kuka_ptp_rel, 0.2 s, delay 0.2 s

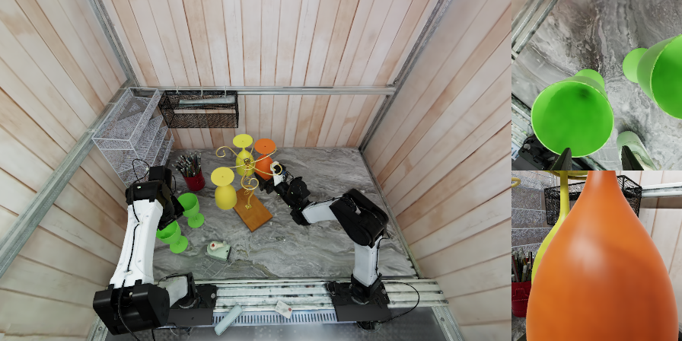R joints 37 114 52 70 -1 -3, 424 21 214, 78 61 13, 61 -79 5, 80. L joints 8 69 71 -82 -9 -34, 206 360 210, 16 18 -97, 68 -74 -3, 37. Camera -124 66 882, 63 -1 -78, -2 -100 0

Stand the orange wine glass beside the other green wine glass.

R: PTP_REL {A1 -2.05, A2 0.97, A3 3.61, A4 -3.67, A5 -3.48, A6 -0.95}
R: GRIP(70.3)
